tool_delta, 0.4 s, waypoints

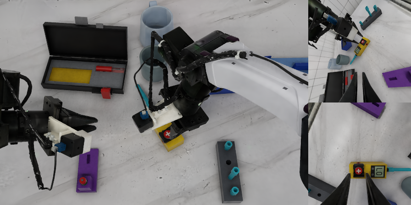R 28 634 277, -31 93 -18, -50 1 87, 33. L -140 576 260, 80 54 27, -19 64 -74, 10. Camera 703, -1 88 47, 100 1 0

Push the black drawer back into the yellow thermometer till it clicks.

R495500486501537499515 L513504544500499500499
